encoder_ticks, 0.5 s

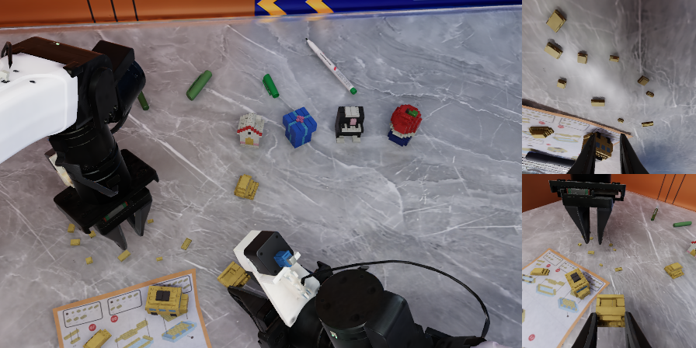R joints 56 91 27 38 5 3, 238 18 86, 58 70 -42, 77 -64 0, 26. L joints -19 115 87 -69 12 -63, 319 164 55, -18 -14 -97, 71 -70 -3, 23. Camera -13 17 703, 54 -2 -84, -1 -100 2
2684,3080,2351,2485,2101,2077,26,1834,3362,3039,1266,2184,1334,23

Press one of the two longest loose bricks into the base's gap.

2684,3080,2351,2485,2101,2077,0,1841,3377,3014,1282,2167,1348,24
